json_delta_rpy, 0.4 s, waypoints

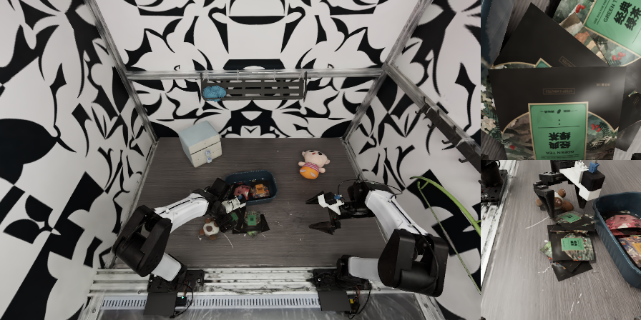R 183 -189 185, 7 91 -40, 100 -8 0, 86. L 230 121 43, 10 -32 -94, -89 -45 6, 87. Camera -124 71 883, 63 -1 -78, -1 -100 0

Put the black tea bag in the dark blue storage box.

{"right": {"position": {"x": -0.1, "y": 0.0, "z": 0.1}, "rotation": {"roll": 0.0, "pitch": 0.1, "yaw": 0.0}, "grip": 1.00}, "left": {"position": {"x": -2.4, "y": 3.1, "z": -27.1}, "rotation": {"roll": 0.2, "pitch": 0.3, "yaw": 0.6}, "grip": 1.00}}
